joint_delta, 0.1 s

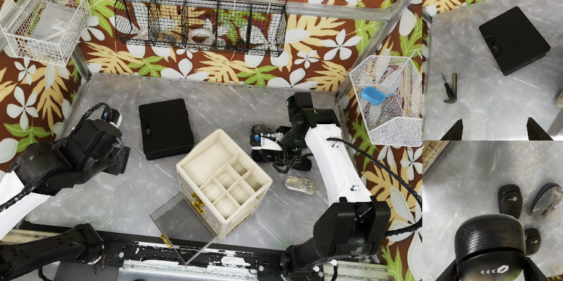R joints 7 91 84 -71 -5 -83, 318 -246 172, 18 10 -98, 98 -2 18, 59. L joints -40 58 76 -74 -27 -21, 220 221 284, 66 3 -75, -13 -98 -16, 66. Camera -91 -46 887, 52 2 -86, 9 -100 3

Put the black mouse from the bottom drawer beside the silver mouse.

R502493404582519533460 L384474427515442409501
